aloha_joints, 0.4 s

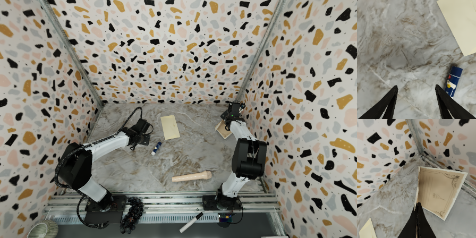R joints -10 99 71 -14 9 35, 473 -411 169, 70 -28 -65, -61 -71 -35, 2. L joints -32 94 62 -34 -20 -17, 348 161 98, 50 9 -86, -12 -98 -17, 70. Camera -132 -58 884, 63 -2 -77, -1 -100 2
[-0.551, 1.634, 1.078, -0.589, -0.345, -0.296, 0.75, -0.176, 1.722, 1.245, -0.249, 0.158, 0.617, 0.02]

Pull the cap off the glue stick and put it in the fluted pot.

[-0.600, 1.898, 1.456, -0.961, -0.152, -0.262, 0.71, -0.218, 1.677, 0.724, 0.610, 0.012, 0.734, 0.00]
